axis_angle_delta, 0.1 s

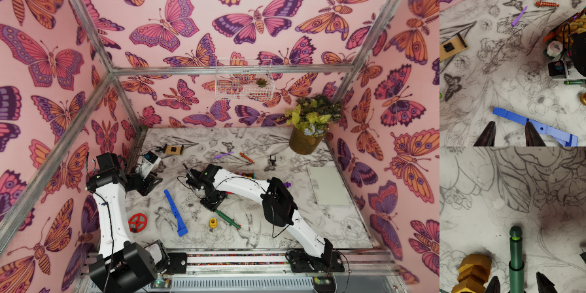R 211 93 55, -5 -6 -100, 78 -62 -1, 32. L 258 316 229, 54 -45 -71, -64 -77 0, 32. Camera -120 61 885, 63 1 -78, -1 -100 -2

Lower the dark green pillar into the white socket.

right position: -0.1 0.0 -1.8; rotation: 0.01 0.02 -1.00 0.7; gripper: 3.3
left position: 0.0 0.0 0.0; rotation: -0.83 -0.43 -0.36 0.1; gripper: 3.1
